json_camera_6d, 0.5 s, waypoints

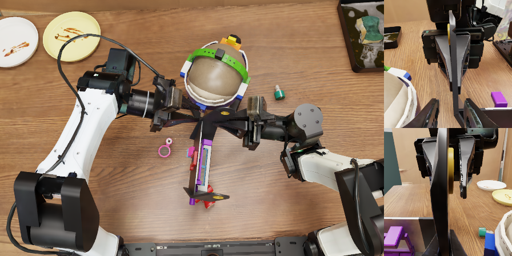R 60 -14 728, -99 -11 2, 11 -93 35, 5. L 4 -32 707, 96 16 21, -10 95 -29, 23. Camera 888, -3 -33 -94
{"right": {"position": [0.060, -0.014, 0.728], "rotation": [0.017, -0.348, -0.937, 0.110, -0.931, 0.348], "gripper": 0.005}, "left": {"position": [0.004, -0.032, 0.707], "rotation": [0.246, -0.257, -0.935, -0.100, 0.952, -0.288], "gripper": 0.023}}

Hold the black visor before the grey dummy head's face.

{"right": {"position": [0.060, -0.014, 0.728], "rotation": [0.017, -0.349, -0.937, 0.110, -0.931, 0.349], "gripper": 0.000}, "left": {"position": [0.025, -0.025, 0.711], "rotation": [0.264, -0.308, -0.914, -0.102, 0.933, -0.344], "gripper": 0.022}}
